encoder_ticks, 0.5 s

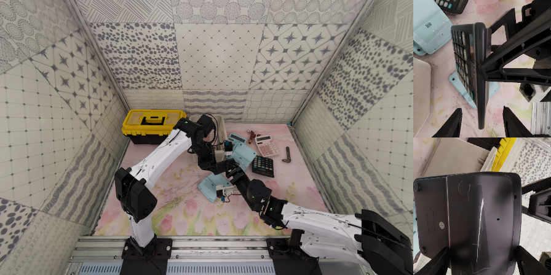R joints 56 71 28 34 32 -111, 278 -50 200, 90 40 -16, -5 46 88, 78. L joints -35 108 110 -80 25 47, 281 26 212, -11 -46 -88, -98 -7 16, 49. Camera -44 60 799, 63 0 -77, 0 -100 0
2691,2860,2362,2434,2409,780,78,1651,3279,3298,1132,2332,2578,49

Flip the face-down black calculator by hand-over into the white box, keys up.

2690,2860,2363,2433,2406,779,58,1644,3284,3271,1160,2339,2573,7
